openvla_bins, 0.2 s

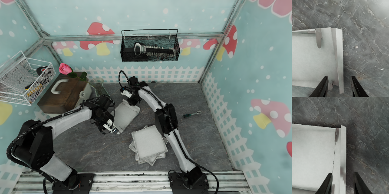R -105 42 905, -35 42 84, 49 -68 54, 34. L -238 182 793, 12 52 84, -65 68 -33, 35. Camera 796, 0 -62 -78

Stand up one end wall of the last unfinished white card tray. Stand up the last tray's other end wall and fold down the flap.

128 131 132 126 129 128 95 129 133 137 128 129 128 95
